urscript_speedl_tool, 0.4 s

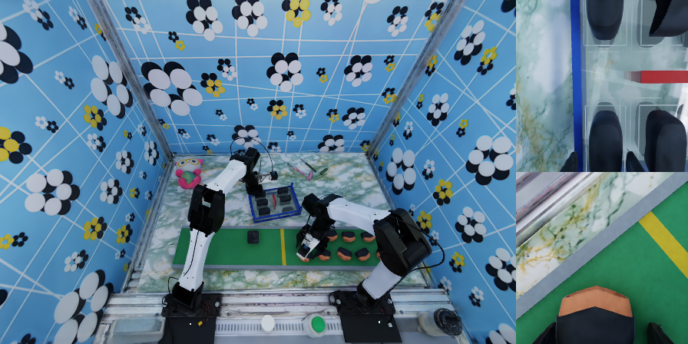R 181 839 286, -32 87 -37, -76 0 64, 66. L -5 822 555, 33 94 5, 20 -1 -98, 38. Camera 893, -1 77 63, 100 1 0

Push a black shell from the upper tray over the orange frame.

speedl(in_tool([0.000, 0.000, 0.001, 0.00, 0.00, 0.00]), a=5) # right
rq_move(73) # right
speedl(in_tool([-0.001, 0.001, 0.000, 0.00, 0.00, 0.00]), a=5) # left
rq_move(149) # left
